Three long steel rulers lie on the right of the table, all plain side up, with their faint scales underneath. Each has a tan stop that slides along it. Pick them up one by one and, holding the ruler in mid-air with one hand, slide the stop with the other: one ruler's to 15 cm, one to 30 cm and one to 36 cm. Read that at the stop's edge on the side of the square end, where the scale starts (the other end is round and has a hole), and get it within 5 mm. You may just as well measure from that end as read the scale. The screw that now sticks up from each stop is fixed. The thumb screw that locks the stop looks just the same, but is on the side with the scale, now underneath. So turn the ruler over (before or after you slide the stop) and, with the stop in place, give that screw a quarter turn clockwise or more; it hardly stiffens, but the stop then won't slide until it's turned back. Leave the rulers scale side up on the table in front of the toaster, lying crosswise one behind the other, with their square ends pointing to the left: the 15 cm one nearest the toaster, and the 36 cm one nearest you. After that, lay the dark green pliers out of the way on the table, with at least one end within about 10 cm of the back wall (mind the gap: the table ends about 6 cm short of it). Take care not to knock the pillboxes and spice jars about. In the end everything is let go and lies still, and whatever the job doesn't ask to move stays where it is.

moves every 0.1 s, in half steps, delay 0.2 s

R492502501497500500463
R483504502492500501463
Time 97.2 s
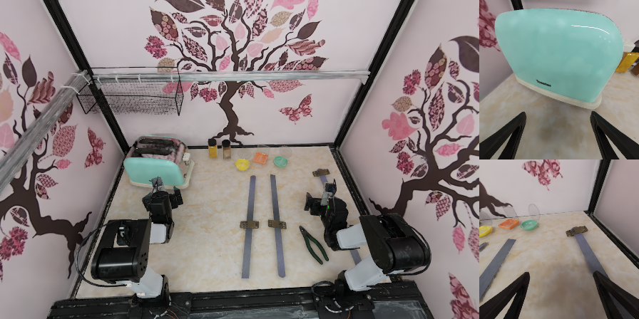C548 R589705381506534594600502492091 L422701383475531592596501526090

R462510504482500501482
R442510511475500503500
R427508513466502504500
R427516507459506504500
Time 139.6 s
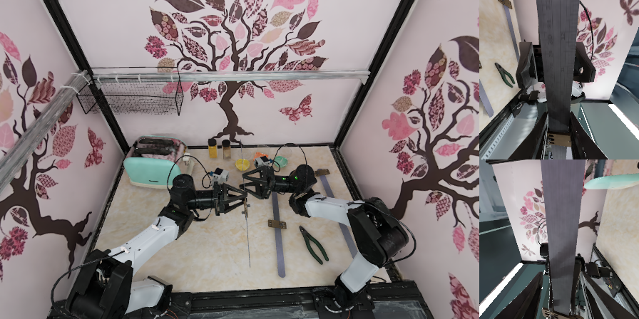C548 R505653359401489498489599498053 L508651344599495511495400499027

R508502499
R516504499
R528516499500500497500 L496508499505500504490
R540526498500502493500 L490518500508500509490
R537552491499504482500 L482536501517498518490
R529568485501506473500 L476552502524498528490
R517554485501502478500 L478544503520498523490
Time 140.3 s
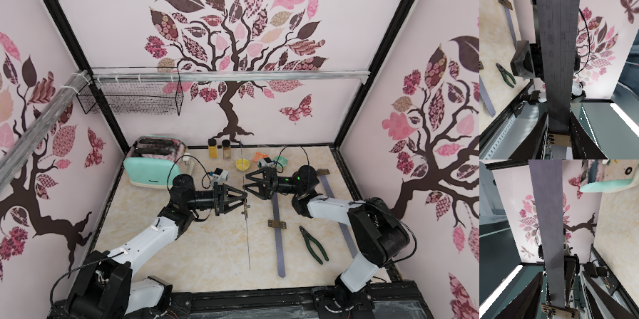C548 R509657361400493501493600497053 L508653344599497511497400496027

R509572489499504472500 L476546505522500527490
R503590492497506465500 L474550505524502531490
R503584492497508465500 L475542506524502528490
R506590492496508459500 L471548505524504534490
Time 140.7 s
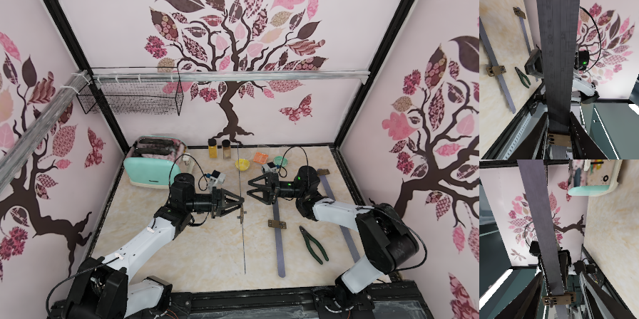C548 R511664360400503503503600498053 L505659344599507512509401487027

R506596492496508452500 L468558506525506539490
R509600492496506446500 L463562509526508545490
R512592494500504444500 L460568510524512548490
R520582497501500443500 L457570510521516551490
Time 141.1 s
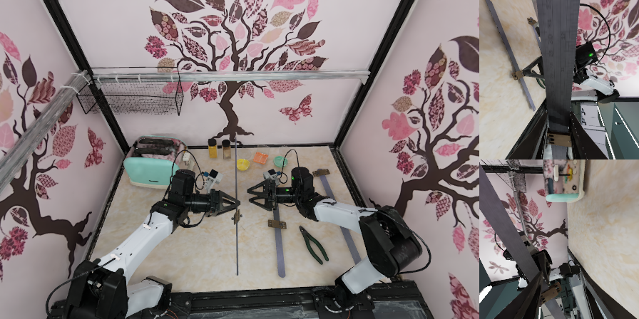C548 R512680360404527509527596494053 L501665345596523514527408471027

R524582498499500442500 L454566508518520552490
R531582499496498439500 L450558507517524551490
R535590497493496437500 L446552504515526549490
R542588497489496436500 L440546502514528548490
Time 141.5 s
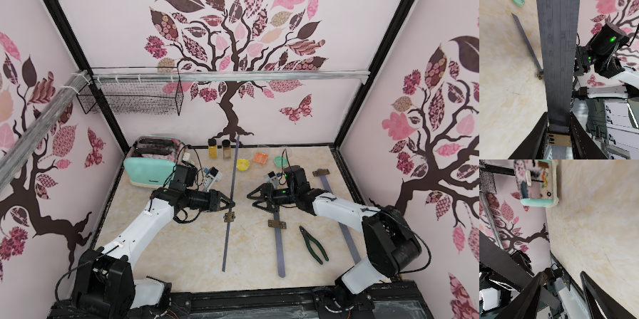C548 R515687361413548512547588495053 L496672349590542513544420459027

R548584496489496436500 L437542500512530550490
R555576497489494436500 L432538501511532548490
R558570497487494437500 L427536500509532547490
R562564497487494437500 L421536498506532548490
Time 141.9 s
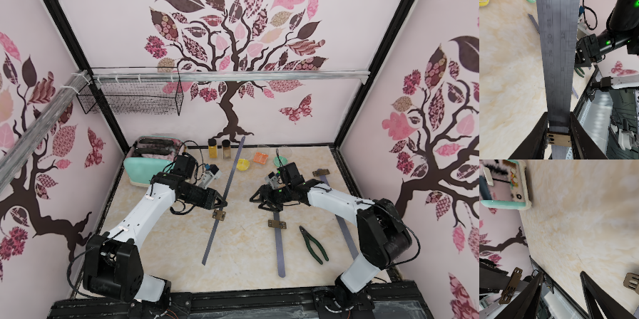C548 R521697364433573511573568494053 L488677353576564510557441443027

R565562497487494437500 L417536497505532546490
R568558499485494438500 L412534496504534548490
R570554501485494438500 L407534497502534547490
R573550500485494438500 L402536496500536546490
